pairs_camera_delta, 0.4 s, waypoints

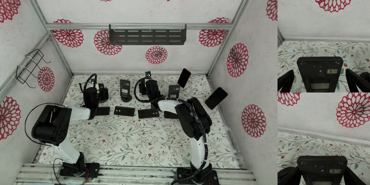R 49 -64 965, -19 -52 83, 98 -18 11, 70. L -265 -23 960, -7 -54 84, 100 -3 6, 93. Camera 867, -2 -63 -78

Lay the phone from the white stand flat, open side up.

R: position x=+2 y=-12 z=-18 rotation rx=+1.6 ry=-0.6 rz=+0.4 grip=-40 | L: position x=+0 y=+0 z=+0 rotation rx=+0.1 ry=+0.0 rz=+0.0 grip=+1
